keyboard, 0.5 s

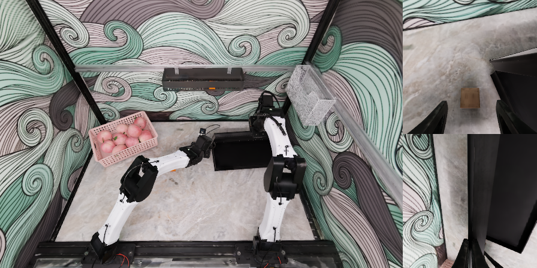R 252 710 622, -6 88 46, 8 47 -88, 4. L 4 841 620, 15 63 76, 98 1 -20, 58. Camera 902, 0 76 65, 100 0 0

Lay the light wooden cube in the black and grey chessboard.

R> x4 L> f39 w20 x1
